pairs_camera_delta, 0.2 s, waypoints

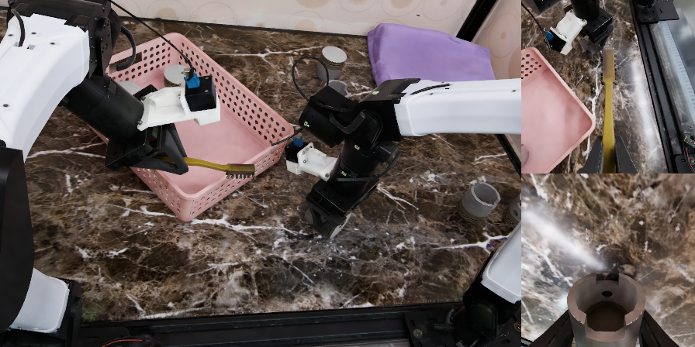R 117 69 856, -18 63 75, 65 -50 57, 55. L -106 -15 660, 56 50 66, 5 78 -63, 10. Camera 703, 19 -63 -76

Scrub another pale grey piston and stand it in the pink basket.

R: position x=+11 y=-19 z=-28 rotation rx=-3.8 ry=+11.8 rz=+12.4 grip=-41 | L: position x=+0 y=+0 z=+0 rotation rx=+0.0 ry=+0.1 rz=+0.0 grip=-10
